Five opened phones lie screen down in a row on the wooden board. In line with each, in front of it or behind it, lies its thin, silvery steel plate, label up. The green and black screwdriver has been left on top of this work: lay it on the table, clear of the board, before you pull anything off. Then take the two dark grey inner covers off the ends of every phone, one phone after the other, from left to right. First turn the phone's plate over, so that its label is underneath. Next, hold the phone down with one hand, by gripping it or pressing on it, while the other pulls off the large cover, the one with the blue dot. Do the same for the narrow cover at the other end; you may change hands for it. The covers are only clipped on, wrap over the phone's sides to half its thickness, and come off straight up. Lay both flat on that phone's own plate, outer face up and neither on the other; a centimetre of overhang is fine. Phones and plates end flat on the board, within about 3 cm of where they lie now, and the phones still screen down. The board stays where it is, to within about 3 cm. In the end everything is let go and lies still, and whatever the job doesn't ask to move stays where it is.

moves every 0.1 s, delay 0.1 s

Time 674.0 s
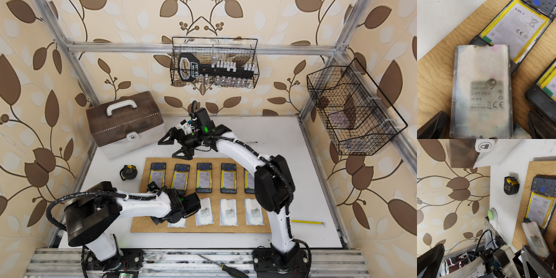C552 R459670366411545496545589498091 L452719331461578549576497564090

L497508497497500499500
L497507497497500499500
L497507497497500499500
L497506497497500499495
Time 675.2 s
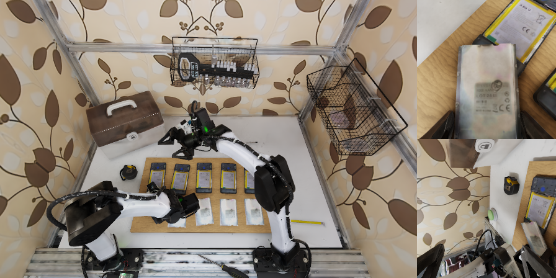C552 R459670366411545496545589498091 L450720331460578548577501563071

L504503500500499497495
L504503500500499497495
L504503500500499497495
L504503500500499497506
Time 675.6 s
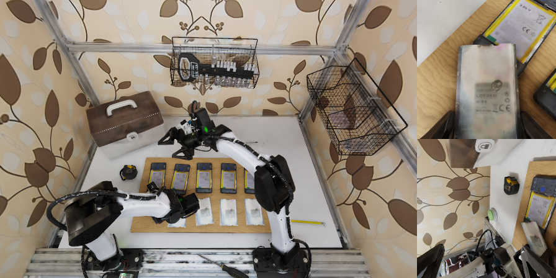C552 R459670366411545496545589498091 L450720331460578548577501563071

L504503500500499497500
L504503499500499497500
L504503499500499497500
L503503499500499497500
L504503499500499497500
L504503500500499497500
R498500499499499502500 L502495505503500499500
R496499497498499504500 L501486510507501501500
R493500495496499507500 L502479510507501501500
R489503493493498509500 L503471510507501500500
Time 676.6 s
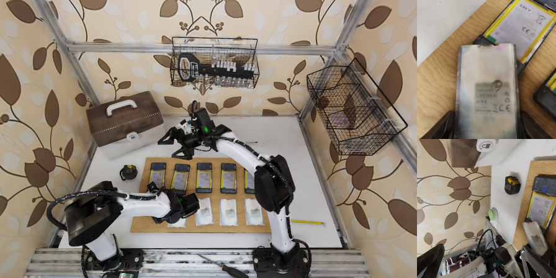C552 R459669366410543495543590498091 L450720331460578548577501563071

R488508489490498510500 L501464509507501500500
R486509488489498511500 L498459507506500500500
R485512487489498511500 L499463509508497491500
R485512488489498511500 L502468511509494481500
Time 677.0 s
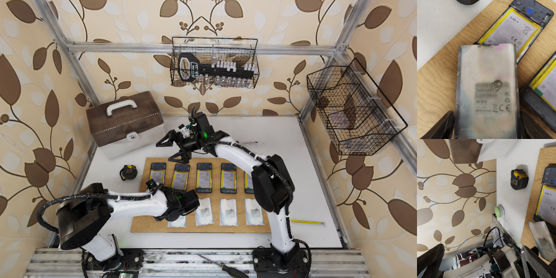C552 R456672364407536491536593490091 L452714332464579550577495564071

R485513489490498511500 L504463518515489464500
R486516489490498511500 L506459521519486450500
R486521489490498510500 L505451525524486441500
R487524489489498509500 L508445528528487437500
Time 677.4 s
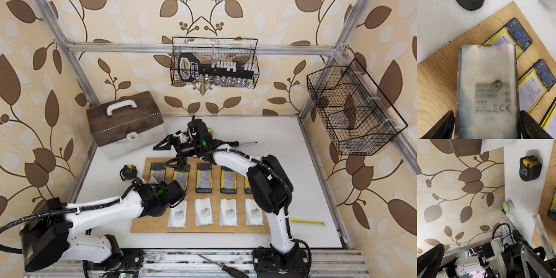C552 R452674360404525487527595482091 L450704336485580558560461569071

R487524489490499508500 L506441527531490438500
R488521489490499508500 L505437526534493440500
R490519490492499506500 L502440520534496448500
R492518491492499505500 L499442516533498455500
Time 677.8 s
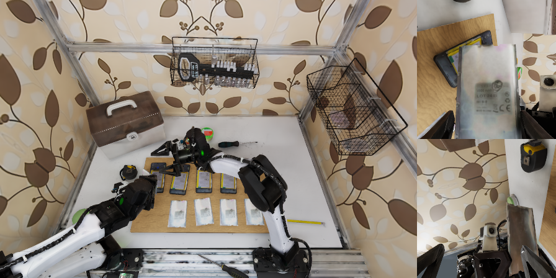C552 R449679356403517484521594474091 L446693342517559579514419557071

R495515493494500503500 L498455511526498470500
R497514494495500501500 L496468509518498481500
R499514496496500500500 L500474506512499489500
R500514497497500500500 L501477505509499492500
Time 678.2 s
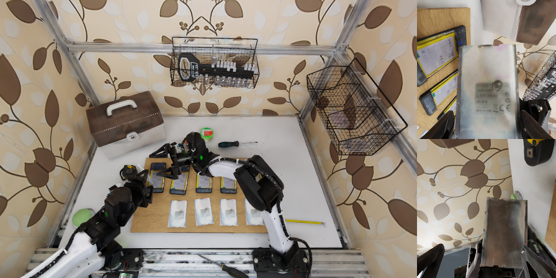C552 R447680355402512482517594470091 L443687344526536590489409540071

R500516498497500499500 L503477503508500494500
R500517497497500499500 L503479503507500495500
R500518497497500498500 L502480503507500495500
R500516498497500498500 L502481503507500495500
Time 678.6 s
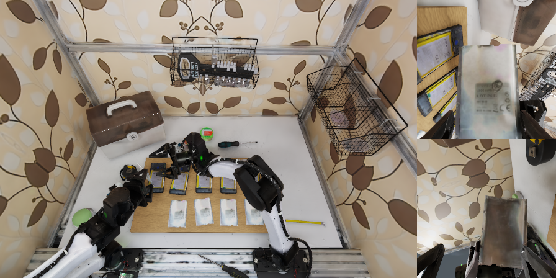C552 R447681354402512482517594470091 L443686345526533591487408538071

R500510499 L502483502506500496500
R500503500 L501488502504499497500
L501493501
L501496501
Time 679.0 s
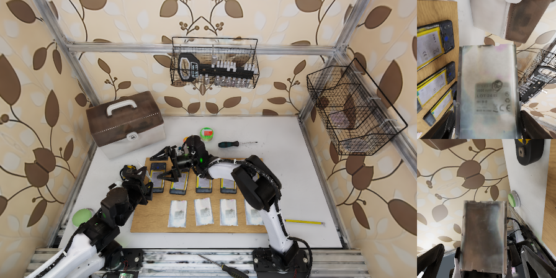C552 R447684354402513482518593467091 L443682345527528592483407533071

L500497501
L500498500
hold
hold
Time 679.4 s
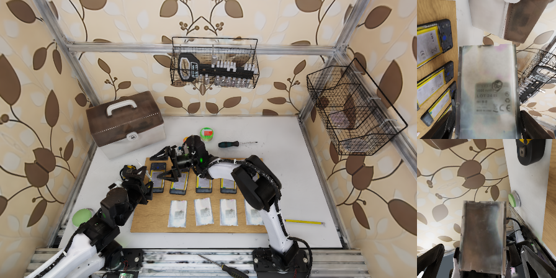C552 R447684354402513482518593468091 L443682345527527592483407532071

hold
hold
hold
hold
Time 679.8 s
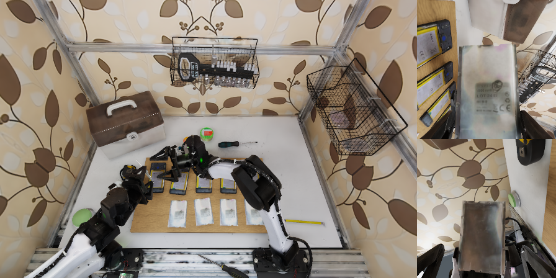C552 R447684354402513482518593468091 L443682345526527593482407532071

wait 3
R498499500
R495500499
R488499497500501500500
R482499495
R477499493
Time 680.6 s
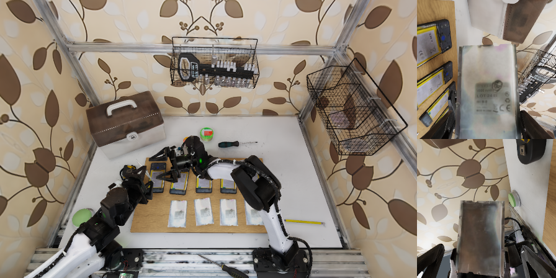C552 R446684353403513482518593468091 L443681345526527593482407532071

R475498494
R480495498
R485493501500502501500
R490493501
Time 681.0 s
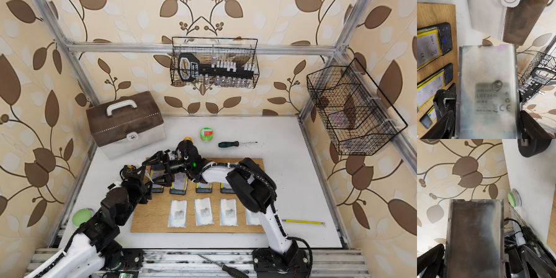C552 R440685349403514482519592467091 L442682345525527593482407532071

R492494501 L502499500
R493494501500500501495 L502500500
R495495503500500501495
R496495505501501501491
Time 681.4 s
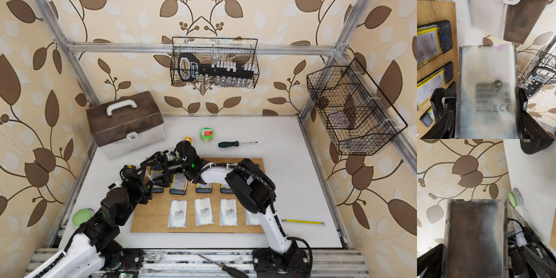C552 R439685348403514482519592467088 L443682345526527592483407533071

R497496505501500501491
R498497504500500501491
R499499502500500500491
R500501501499500500491
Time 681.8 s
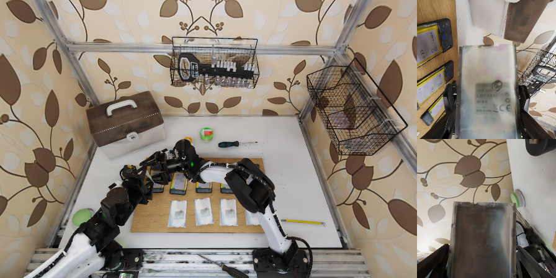C552 R438684349402513482518593467075 L443682345527528592483407533071

R500500501500500500491
R500500501500500500491
R500500501500500500495
R500500501500500500495
